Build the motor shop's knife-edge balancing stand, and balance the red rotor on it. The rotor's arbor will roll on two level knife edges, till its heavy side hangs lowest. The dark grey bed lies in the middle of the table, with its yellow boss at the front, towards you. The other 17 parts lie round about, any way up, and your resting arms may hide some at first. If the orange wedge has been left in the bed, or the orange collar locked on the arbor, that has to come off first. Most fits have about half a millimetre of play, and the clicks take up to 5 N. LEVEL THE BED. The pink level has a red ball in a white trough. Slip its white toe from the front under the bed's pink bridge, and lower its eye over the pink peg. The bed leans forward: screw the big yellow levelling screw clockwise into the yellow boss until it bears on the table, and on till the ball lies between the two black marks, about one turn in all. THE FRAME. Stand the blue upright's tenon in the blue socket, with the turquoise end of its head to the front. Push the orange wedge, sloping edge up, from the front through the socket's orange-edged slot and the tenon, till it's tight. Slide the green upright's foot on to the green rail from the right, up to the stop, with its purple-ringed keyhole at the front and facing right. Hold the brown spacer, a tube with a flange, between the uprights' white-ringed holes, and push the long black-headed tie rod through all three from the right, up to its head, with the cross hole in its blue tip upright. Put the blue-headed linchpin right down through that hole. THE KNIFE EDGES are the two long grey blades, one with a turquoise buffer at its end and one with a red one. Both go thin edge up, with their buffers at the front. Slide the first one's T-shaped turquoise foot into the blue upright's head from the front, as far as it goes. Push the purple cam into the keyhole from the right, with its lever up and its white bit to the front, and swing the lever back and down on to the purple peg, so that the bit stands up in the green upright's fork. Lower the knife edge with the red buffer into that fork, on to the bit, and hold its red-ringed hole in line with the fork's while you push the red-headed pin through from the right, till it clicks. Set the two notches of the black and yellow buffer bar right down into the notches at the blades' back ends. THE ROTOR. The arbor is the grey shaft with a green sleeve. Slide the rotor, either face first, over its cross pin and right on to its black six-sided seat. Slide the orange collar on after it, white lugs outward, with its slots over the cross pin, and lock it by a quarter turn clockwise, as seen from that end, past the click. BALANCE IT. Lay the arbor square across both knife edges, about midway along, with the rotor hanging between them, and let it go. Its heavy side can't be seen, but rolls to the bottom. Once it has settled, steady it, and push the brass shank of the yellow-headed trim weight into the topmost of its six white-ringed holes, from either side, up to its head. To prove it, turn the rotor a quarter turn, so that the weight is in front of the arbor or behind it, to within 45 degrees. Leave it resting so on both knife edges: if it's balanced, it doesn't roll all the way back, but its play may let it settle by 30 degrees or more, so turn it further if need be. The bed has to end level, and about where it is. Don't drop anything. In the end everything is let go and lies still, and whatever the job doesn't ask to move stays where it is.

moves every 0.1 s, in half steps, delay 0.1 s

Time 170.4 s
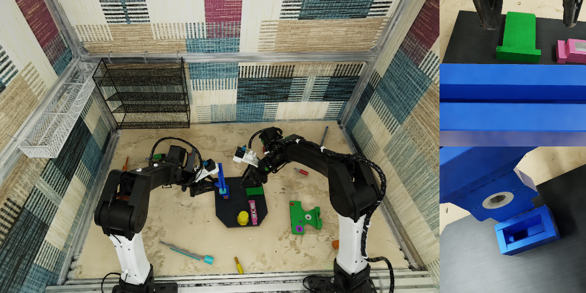C549 R519694373431570485521539590053 L496697374585552507512495401023

L534498500517512490490
L534498500516512492490
L533496499514512491490
L533496499514512491490
L534496497513512492490
L533496499513512492490
L533496499513512492490
L534496497513512492490
L533496499513512492490
L533496499513512492490
L533496499513512492490
L533496499513510492490
L536496499513512492490
L536498499514512491490
L537498500514512491490
L540498499514514491490
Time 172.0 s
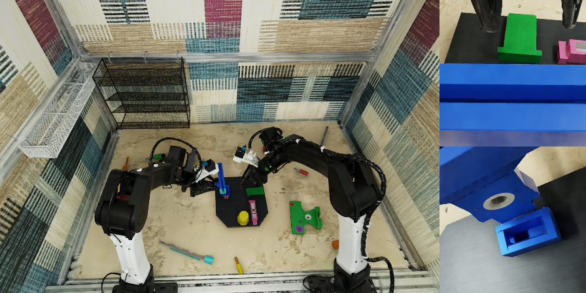C549 R519694373431571485521539590053 L496697374586551507511496401023

L540498499514514491490
L538498498514514491490
L538498498513514492490
L538498498515514493490
L537498497513512492490
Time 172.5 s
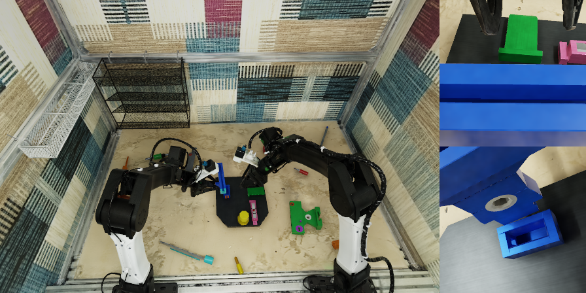C549 R519694373431571485521539590053 L497697374586550507510497401023

L537498497513512492490
L537498497513512492490
L537498497513512492490
L537498497513512492490
L537498497513512492490
L537498497513512492490
L537498497513512492490
L537498497513512492490
L537498497513512492490
L537498497513512492490
L538498498513514492490
L540498496512514494490
L543498499512516494490
L543498499512518494490
L544500500512518494490
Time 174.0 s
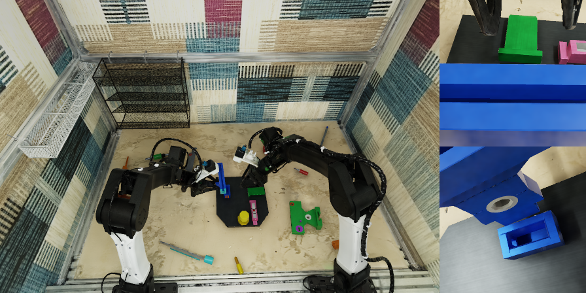C549 R519694374431571486521539590053 L497698374587550507509497400023

L543500499512518494490
L541498498512516494490
L538482498513514489490
L539474501513514489490
L537474500513514489490
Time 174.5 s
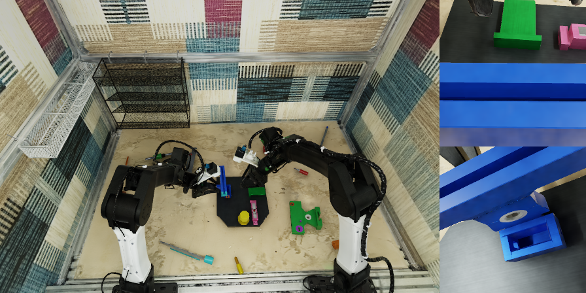C549 R519694374431571486521539590053 L498702374586552504507497400023

L539472501513512489490
L537474500513512489490
L537474500513512489490
L537472500513512489490
L539472501513512489490
L537474500513512489490
L537474500513512489490
L537472500513512489490
L537474500513512489490
L537474500513512489490
L537474500513512489490
L500500500500500500490
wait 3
L506500499501502498508
L510500500
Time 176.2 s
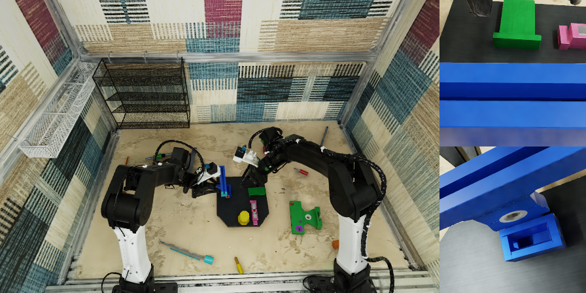C549 R519694374431571486521539590053 L498702374585552504506497400023

L514502501502504497500
L522504501504506495500
L520504502504506495500
L526504502505508494500
L530506502506508492500
L530506502506508495500
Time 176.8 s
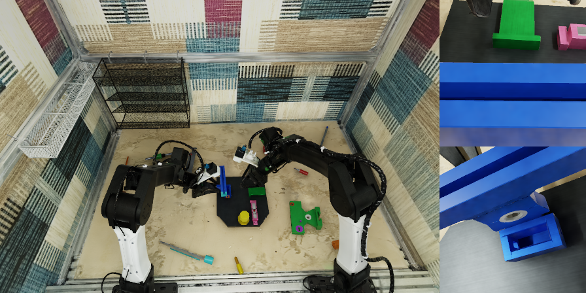C549 R519694374431571486521539590053 L498702374586551503506497400023

L533506502506508495500
L535508503506510495500
L533508502506508495500
L533508502508508496500
L532506501507506497500
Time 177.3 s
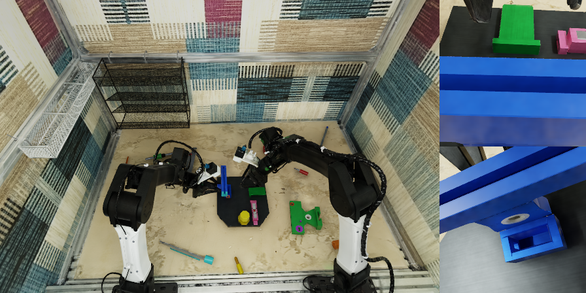C549 R519694374431571486521539590053 L498702375587549502504497400023

L530506499507506497500
L530508499507506497500
L530508499506506499500
L530508499506506499500
L530508499506506499500
L529508501506506499500
L530508499506506499500
L530506499506506499500
L530506499506506499500
L530508499506506499500
L532508501506506495500
L534510500507504490500
L534512500507502487500
L536512499506502485500
L534512497504502488500
L531512498503504492509
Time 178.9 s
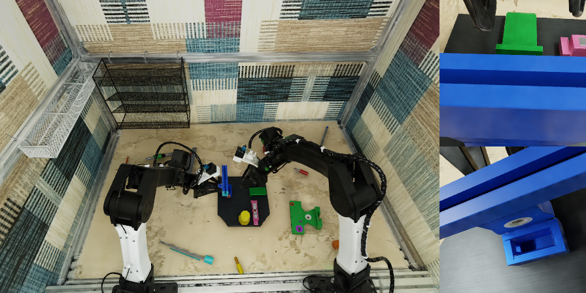C549 R519694374431571486521539590053 L500702375590544504505499400024

L528512495502504497500
L526512494
L522510494
L520510492
L520510492
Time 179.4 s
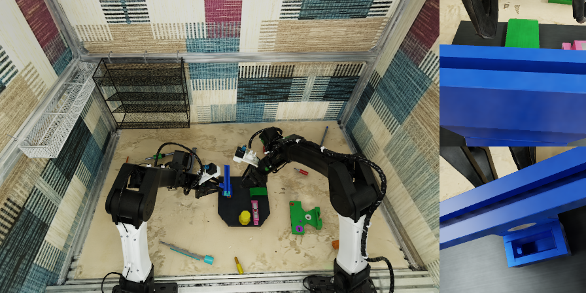C549 R519694374431571486521539590053 L501703376591541504505500400024

L520510492
L520510492
L520510492
L520510492
L519510491
L519510491
L519510491
L512506494500502500522
L506500499500502500522
L502498501501500498513
hold
L498502503
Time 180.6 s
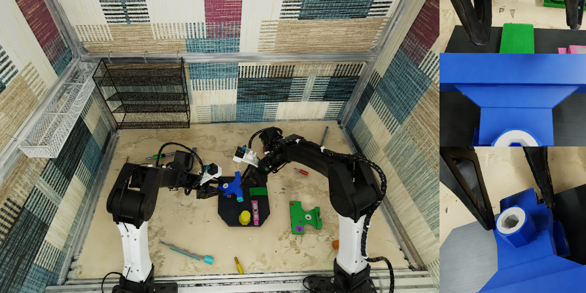C549 R519694374431571486521539590053 L502702375592540502503499400045

hold
hold
hold
hold
hold
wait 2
